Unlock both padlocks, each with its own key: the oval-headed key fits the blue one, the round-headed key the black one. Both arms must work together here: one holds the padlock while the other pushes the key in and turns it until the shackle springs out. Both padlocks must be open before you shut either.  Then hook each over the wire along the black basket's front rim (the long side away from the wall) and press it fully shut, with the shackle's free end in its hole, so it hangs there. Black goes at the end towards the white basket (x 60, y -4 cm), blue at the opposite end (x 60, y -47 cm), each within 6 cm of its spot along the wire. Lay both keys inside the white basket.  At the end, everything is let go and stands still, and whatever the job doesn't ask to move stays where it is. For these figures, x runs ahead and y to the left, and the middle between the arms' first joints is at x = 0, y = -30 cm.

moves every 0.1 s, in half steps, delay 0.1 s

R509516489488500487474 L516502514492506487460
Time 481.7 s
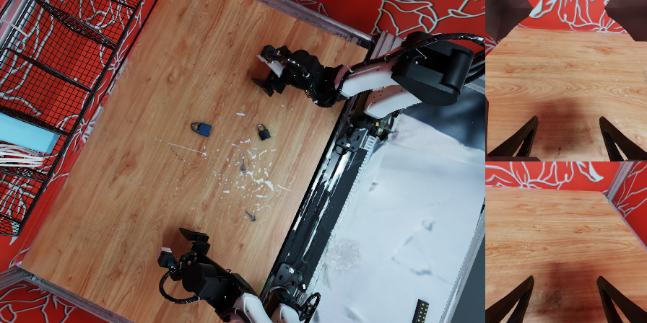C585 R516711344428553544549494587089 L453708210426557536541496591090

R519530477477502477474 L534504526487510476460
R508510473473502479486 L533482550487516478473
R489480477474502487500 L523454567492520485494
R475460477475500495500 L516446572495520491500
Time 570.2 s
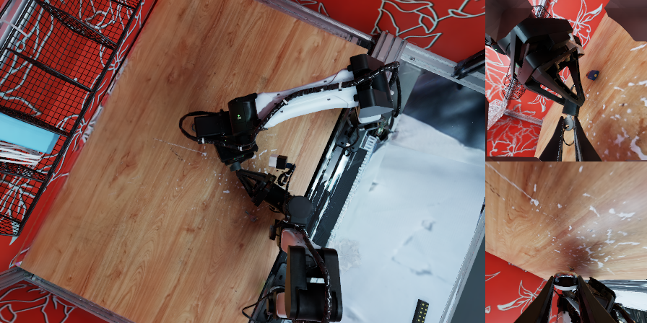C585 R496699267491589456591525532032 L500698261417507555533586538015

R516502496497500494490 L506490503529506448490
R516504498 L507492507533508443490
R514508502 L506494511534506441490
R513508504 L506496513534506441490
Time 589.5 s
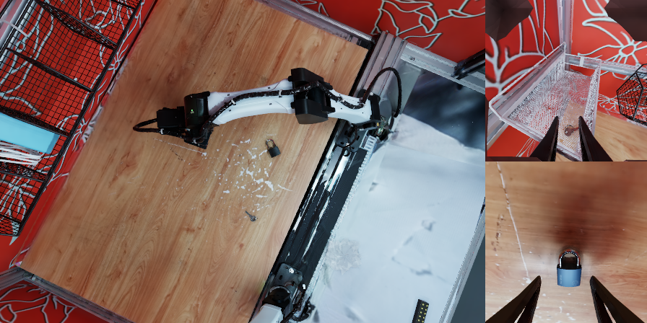C585 R472717295491600504531499595068 L396612179408540507508500600030

R498508502499502508500 L600460478502498500500
R492496501499502508500 L586470478
R500506502 L580492493503496494515
R506516501500502502500 L572510512507496491515
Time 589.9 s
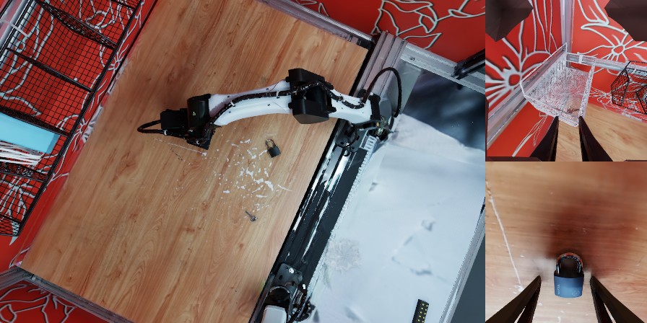C585 R472720295490599504531499595068 L409607177408539507507500600033

R510516503 L554538537508498485508
R510516503 L540550555510498483500
R510514503 L527548565508498485500
R510514503 L517532538507496489500
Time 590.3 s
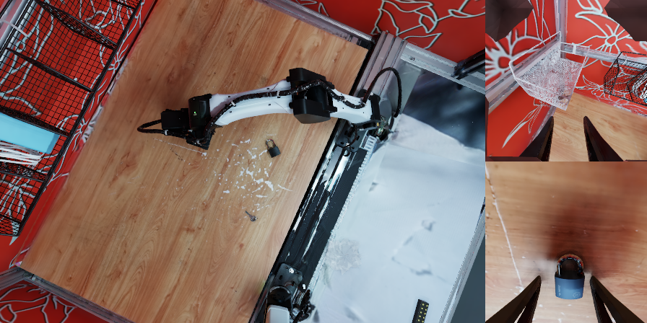C585 R471720295488599503531500595068 L417615186412547511510495599044

R510514503 L519530534505494493500
R512514502 L521526535507494495500
R512514502 L523538547507494491500
R510514503 L520520542505496495500
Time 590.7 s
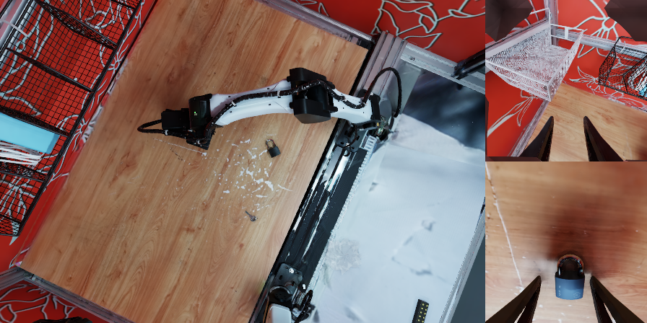C585 R471720295488599503531500595068 L418622193415552512510493599044

R512514502 L521520537506494497500
R512514502 L523526535505492495500
R512514502 L530536544505494493500
R512514500 L525520535504494497500
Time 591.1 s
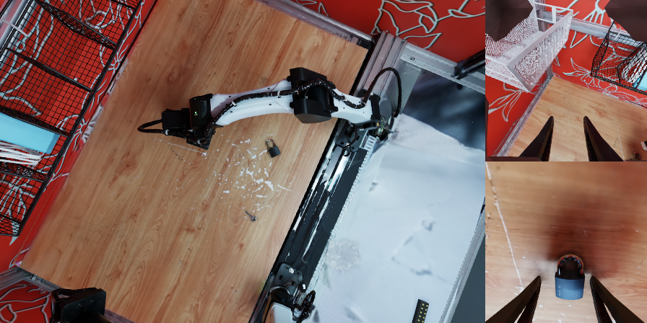C585 R471720295488599503531501595068 L421629202419556515511490599044

R512514502 L528520530504494497500
R512514502 L530520530504492497500
R512514502 L538530539504494497500
R512514502 L532520530502494498500
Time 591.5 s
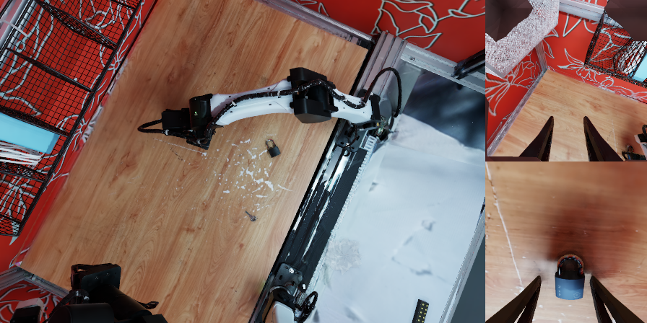C585 R471720295488599503531501595068 L425636211422560517512488599044

R512514502 L534522526502494498500
R512514502 L534522526502492498500
R512514502 L543536534501494496500
R512514502 L536526525500494498500
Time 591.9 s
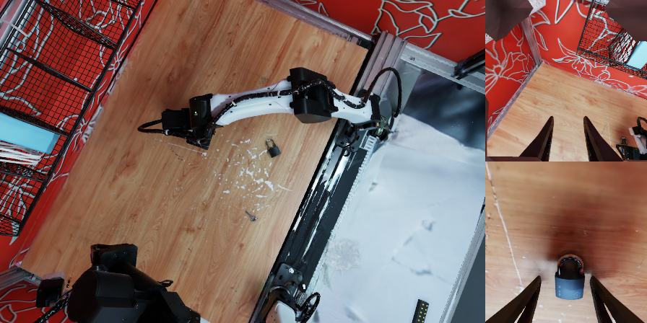C585 R471720295488599503531501595068 L431644220425563519513487598044

R512514502 L537526521500492498500
R512514502 L539524519500492500500
R512514502 L550532523500492498500
R512514500 L541522517500494500500
